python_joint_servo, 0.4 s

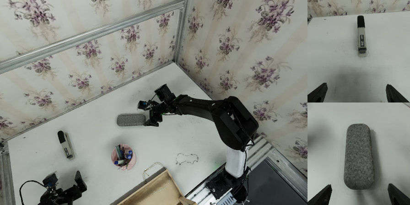R joints 9 118 73 -13 -35 -40, 457 -143 55, 37 64 -68, 86 -51 -2, 90. L joints 0 86 25 29 3 5, 378 294 75, 85 -5 -52, -9 -99 -5, 96. Camera 151 1 757, 44 -28 -86, -54 -84 0
right.servo_j([0.165, 2.057, 1.278, -0.223, -0.617, -0.692])
right.gripper.move(0.090)
left.servo_j([-0.002, 1.497, 0.439, 0.501, 0.050, 0.085])
left.gripper.move(0.096)

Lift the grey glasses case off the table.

right.servo_j([0.176, 2.072, 1.287, -0.207, -0.615, -0.680])
right.gripper.move(0.089)
